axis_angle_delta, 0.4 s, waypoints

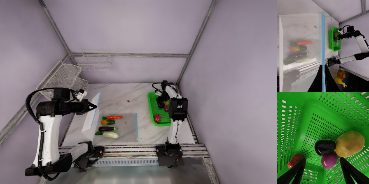R 398 -304 95, -2 0 -100, 52 -85 -1, 85. L 205 219 351, 41 -60 -68, 2 -75 67, 3. Camera -122 -47 911, 63 -3 -78, -2 -100 2

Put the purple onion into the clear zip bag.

right position: -5.1 -4.6 0.9; rotation: -0.29 -0.31 0.90 27.3; gripper: 9.1
left position: -0.2 -0.1 0.1; rotation: 0.15 -0.88 -0.45 0.5; gripper: 0.0
